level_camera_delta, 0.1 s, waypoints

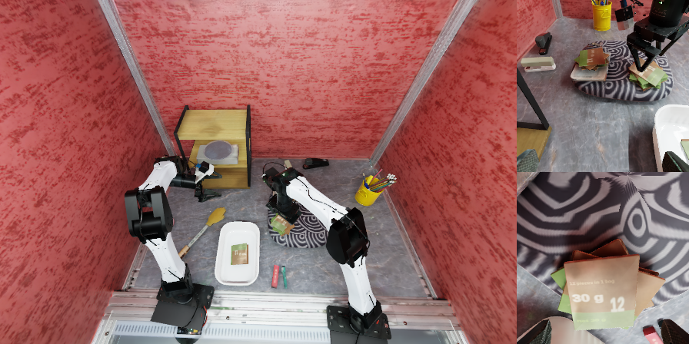R 96 768 415, 4 100 -2, 75 -4 -66, 76. L -166 677 509, 93 36 9, 9 1 -100, 87. Camera 883, 0 76 65, 100 1 0

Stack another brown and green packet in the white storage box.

R500514503501499501499 L500501500500500500501
